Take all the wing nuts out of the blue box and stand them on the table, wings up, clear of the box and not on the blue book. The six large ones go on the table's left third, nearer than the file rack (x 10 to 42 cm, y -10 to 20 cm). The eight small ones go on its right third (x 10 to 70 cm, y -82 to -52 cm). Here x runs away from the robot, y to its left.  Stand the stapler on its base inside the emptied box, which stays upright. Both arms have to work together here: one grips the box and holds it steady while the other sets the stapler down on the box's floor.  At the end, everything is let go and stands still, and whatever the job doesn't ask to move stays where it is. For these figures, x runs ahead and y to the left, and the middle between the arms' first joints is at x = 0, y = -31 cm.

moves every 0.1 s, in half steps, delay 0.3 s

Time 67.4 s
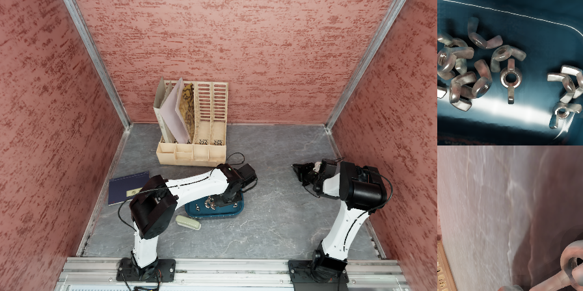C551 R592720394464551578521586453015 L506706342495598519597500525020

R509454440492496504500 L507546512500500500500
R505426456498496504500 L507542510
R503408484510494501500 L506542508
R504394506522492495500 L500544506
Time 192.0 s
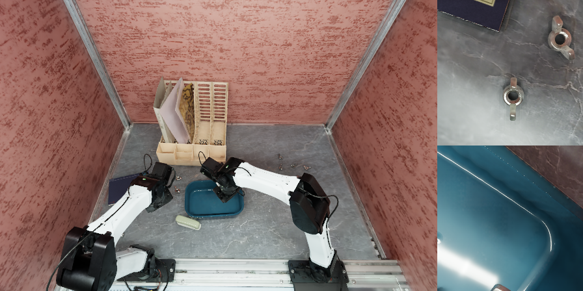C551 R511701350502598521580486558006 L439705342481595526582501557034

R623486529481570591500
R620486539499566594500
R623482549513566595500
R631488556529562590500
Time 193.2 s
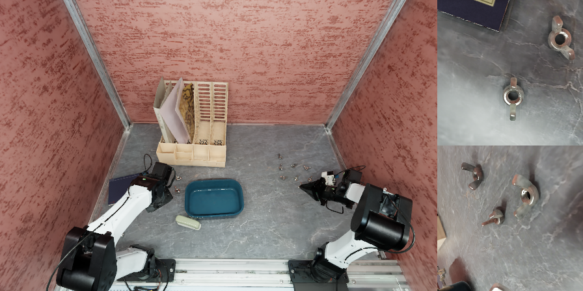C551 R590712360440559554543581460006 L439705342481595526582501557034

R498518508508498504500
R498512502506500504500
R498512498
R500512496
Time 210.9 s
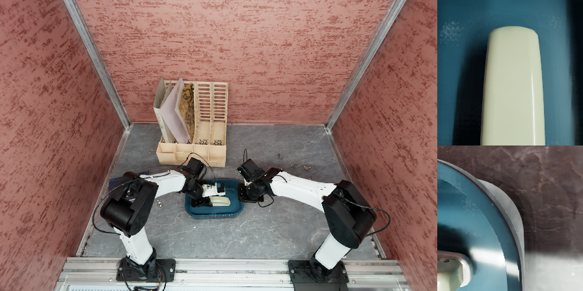C551 R523711347471594517596528504007 L492718346551586500503498400029

L508518502
L508516502
L506510502
L502506502
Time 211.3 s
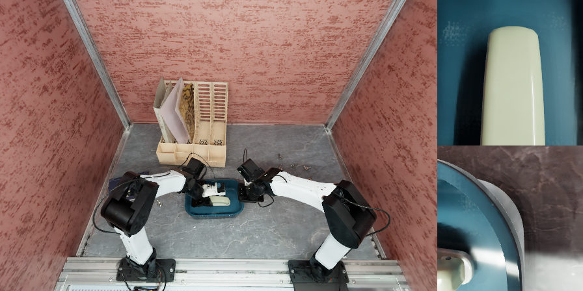C551 R523711347471594517596528504007 L492719347551586500503499400029

L500504500
L498504500
L498504500
L498504498
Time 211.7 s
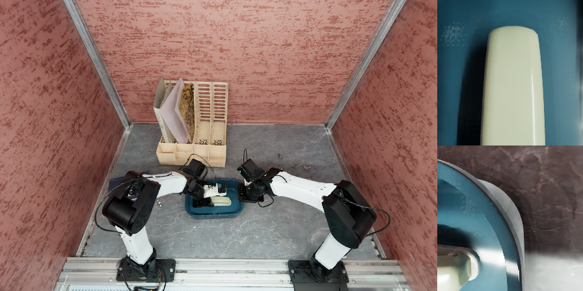C551 R523711347472594517596528504007 L493720347552585501503500400029

L498504498
L498504498
L498504498
L498504498
L498504498
L498504498
L498502500498500502522
L498500502498498502522
L498496500498498502513
L494496498
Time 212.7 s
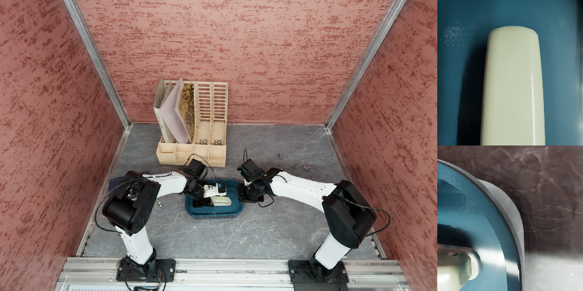C551 R523711347472594517596528504007 L493720347552585501504499400033

L492484494496498504500
L491472489494498506500
R500500502500500500530 L489452489492498506500
R500500502500500500531 L491430489494498506500
R502502496498500500517 L492406494496496502500
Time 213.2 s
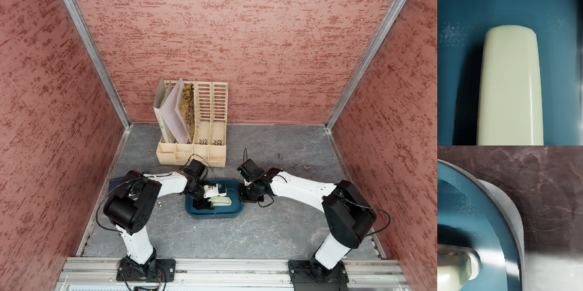C551 R523711347472594517596528504007 L493721347552585501503499400050

R509506490496500496500 L498388500500496500500
R517490481492500494500 L488370503502480498500
R523474475490500491500 L472362500500466500500
R533444476493498490500 L431376486500434500500
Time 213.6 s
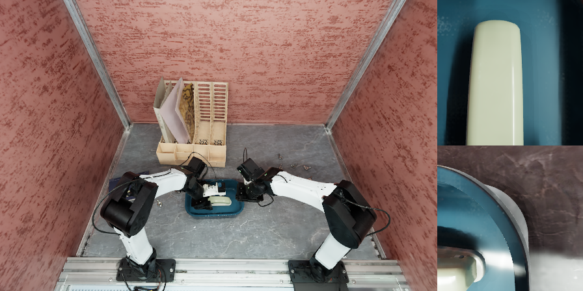C551 R523710348471594518596529505037 L492715345549587497504494400050

R539422476497496490500 L397392478502408498500
R580416495507498484500 L364420460500390500500
R622424511515498477500 L353442447496386502500
R661444529522502471500 L353452445494386502495
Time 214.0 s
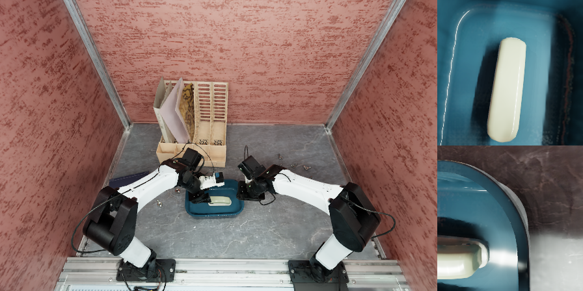C551 R523706347471594518596528504037 L490701346549587504515496401050

R674458536524502465500 L353456443494386502495
R676468536524500465500 L353456441496388502495
R677478530520498463500 L355456440498390502500
R675484528518498463500 L365458442500396502500
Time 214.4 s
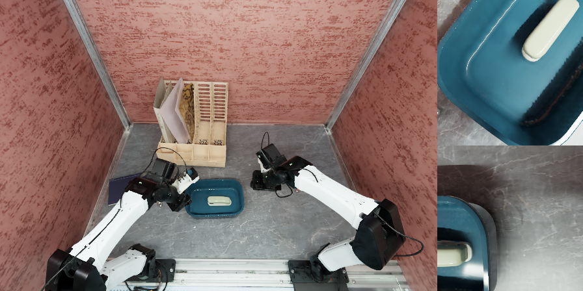C551 R540687353475592531597525504037 L467689338537587534569499427047

R669482530518498465500 L373456445502402500500
R647488525516498469500 L392452456506418500500
R627490523513498475500 L408448467510430501500
R589498515507498482500 L437452476512450501500
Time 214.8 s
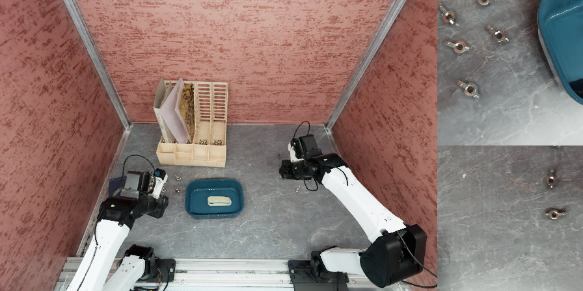C551 R568678361489587548599513499037 L446683331514586549596500473043

R562506508503500488500 L455458483512464501500
R528510504500496492500 L475464489512480503500
R510512503498494496500 L484468493512488503500
R502514500498494498500 L490468493512492503500
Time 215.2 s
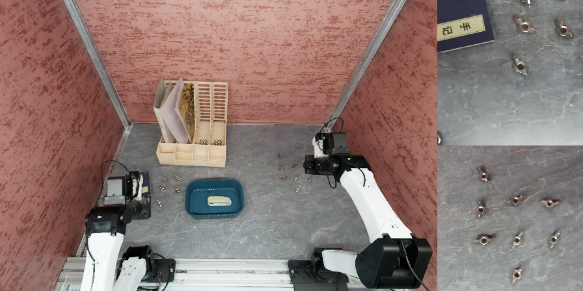C551 R590674365502583555600502493037 L433679327496586551600500507043

R502514498 L492468496512494503500
R500514498 L492468496512494503500
R500516496 L492468496512494501500
R500516496 L494474496510494501500
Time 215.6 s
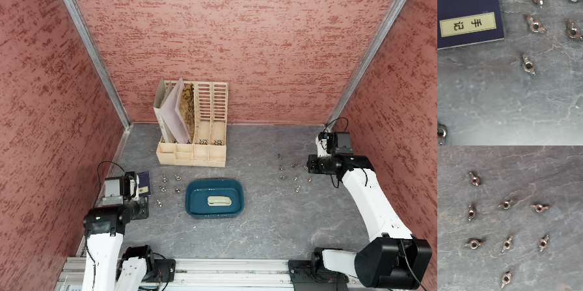C551 R592673366504582557600500493037 L431679326494586551599501511043

R500514496 L496486498504496500500
R498508498
R500504500
R500504500
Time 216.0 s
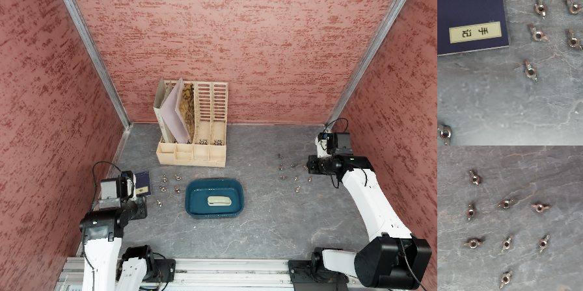C551 R592674366503582556600500495037 L430675326492583555599501514043

R500504500
R500504500
hold
hold
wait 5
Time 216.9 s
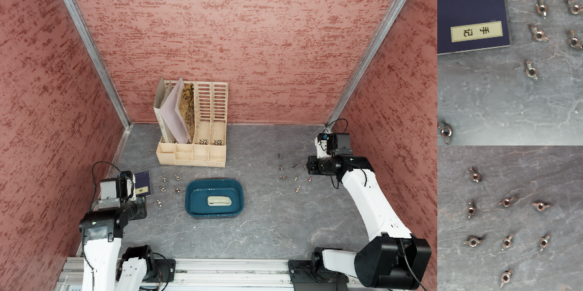C551 R592675366503583556600500495037 L430675326491583554599501515043

hold
hold
hold
hold
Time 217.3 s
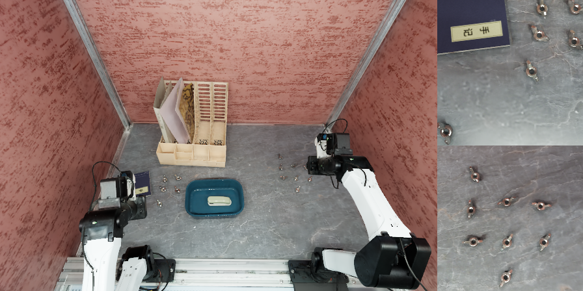C551 R592675366503583556600500495037 L430675326491584554599501515043

hold
hold
hold
hold
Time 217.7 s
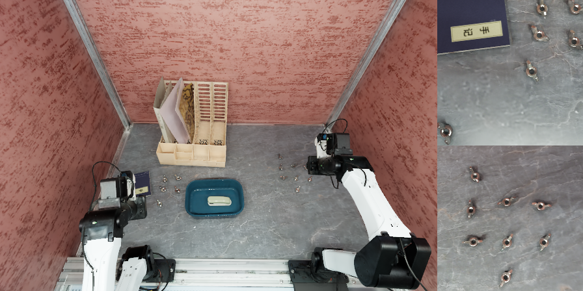C551 R592675366503583556600500495037 L430675326491584554599501515043

done
